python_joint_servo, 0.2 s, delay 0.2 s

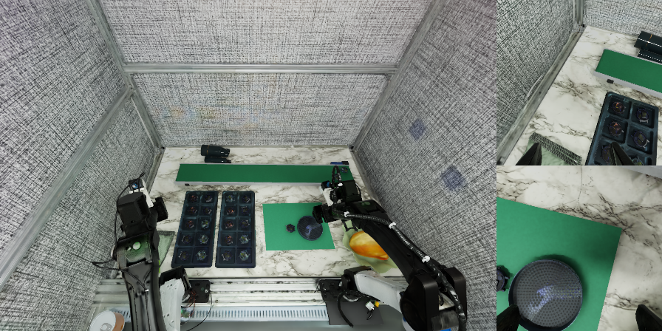R joints 9 65 45 -42 -3 -4, 266 -253 116, 45 12 -88, 26 -97 0, 92. L joints 20 37 51 -47 -2 -1, 220 393 267, 78 32 -54, 38 -93 0, 52. Camera -131 69 885, 64 -1 -77, -1 -100 1
right.servo_j([0.162, 1.130, 0.778, -0.740, -0.050, -0.074])
right.gripper.move(0.092)
left.servo_j([0.354, 0.648, 0.892, -0.813, -0.034, -0.012])
left.gripper.move(0.052)

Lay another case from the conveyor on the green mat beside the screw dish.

finish()
